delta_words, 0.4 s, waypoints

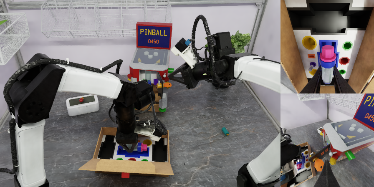R 107 432 698, -80 44 41, 46 2 89, 0. L -37 620 558, 6 100 2, -7 2 -100, 24. Camera 678, 0 58 81, 100 0 0

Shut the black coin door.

R right 2 down 4 tipaway 1 ccw 1 tipleft 1 L right 1 tipleft 1 close 11
